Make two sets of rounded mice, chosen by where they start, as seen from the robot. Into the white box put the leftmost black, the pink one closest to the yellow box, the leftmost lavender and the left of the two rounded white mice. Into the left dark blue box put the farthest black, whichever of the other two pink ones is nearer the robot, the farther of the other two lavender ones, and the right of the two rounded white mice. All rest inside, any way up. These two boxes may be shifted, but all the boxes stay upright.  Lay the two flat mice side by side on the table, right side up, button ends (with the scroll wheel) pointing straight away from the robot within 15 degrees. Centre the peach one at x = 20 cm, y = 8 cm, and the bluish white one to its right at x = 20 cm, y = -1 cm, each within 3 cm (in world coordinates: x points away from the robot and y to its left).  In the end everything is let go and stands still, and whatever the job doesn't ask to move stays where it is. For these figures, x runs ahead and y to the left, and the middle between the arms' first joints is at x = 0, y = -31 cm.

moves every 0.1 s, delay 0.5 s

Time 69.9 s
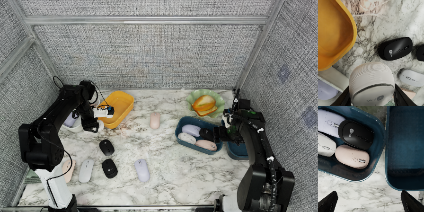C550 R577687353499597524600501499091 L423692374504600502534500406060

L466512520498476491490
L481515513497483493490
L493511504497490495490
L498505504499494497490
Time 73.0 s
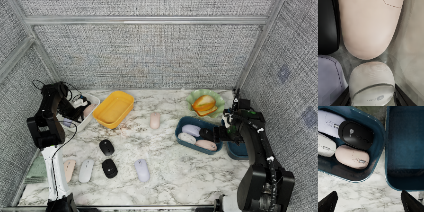C550 R577686353500597524600501499091 L388716398519598498588482456060

L498493499501501503500
L498493500
L498493500
L499493500
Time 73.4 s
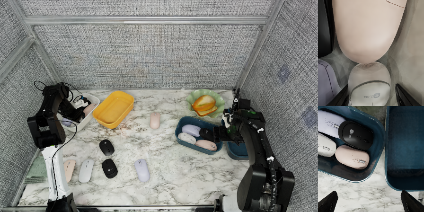C550 R577686353500597524600501499091 L388718399519598498588483456068

L497481500503500501500
L495469500505499501500
L493451497506498501500
L491440493506497501500
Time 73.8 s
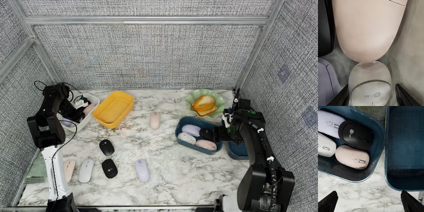C550 R577686353500597524600501499091 L388718399517599499588484456068

L492438481504492501507
L492442468501487501507
L491457456499481501514
L490471455500476502510
